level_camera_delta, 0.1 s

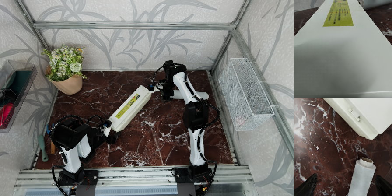R 119 861 582, -23 97 7, -10 -9 99, 94. L -171 968 403, 55 40 73, 80 0 -60, 84. Camera 991, 2 84 54, 100 -3 0

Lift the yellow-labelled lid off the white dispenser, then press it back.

R464491479501497507501 L510497487502521498459
